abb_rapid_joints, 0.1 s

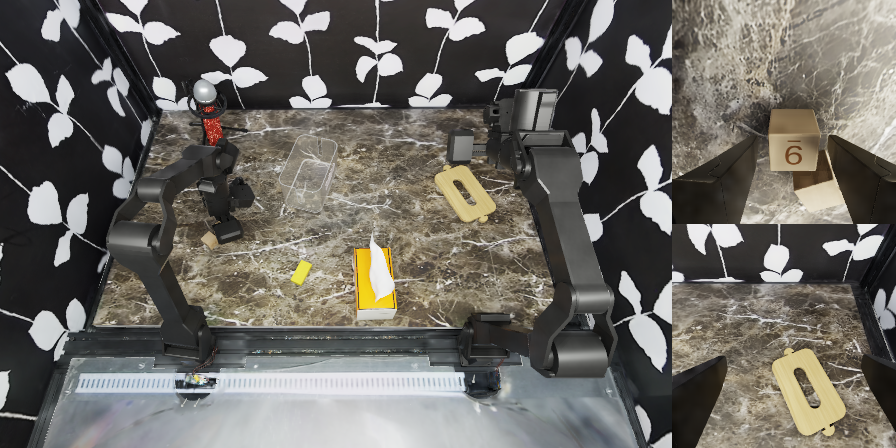R joints 0 70 75 -43 1 -1, 360 -308 288, 78 -2 -63, 0 -100 2, 86. L joints -7 107 72 -60 -9 56, 309 294 31, -8 16 -98, -89 -45 0, 45. Camera -152 -13 859, 49 1 -87, 0 -100 -1
T_ROB_R: MoveAbsJ [0.1,70.5,74.7,-43.0,1.1,-0.9], vmax, fine, tool0;
T_ROB_R: g_MoveTo 86.0;
T_ROB_L: MoveAbsJ [-6.7,107.3,71.6,-60.0,-8.5,56.2], vmax, fine, tool0;
T_ROB_L: g_MoveTo 44.5;

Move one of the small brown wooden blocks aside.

T_ROB_L: g_MoveTo 0.0;
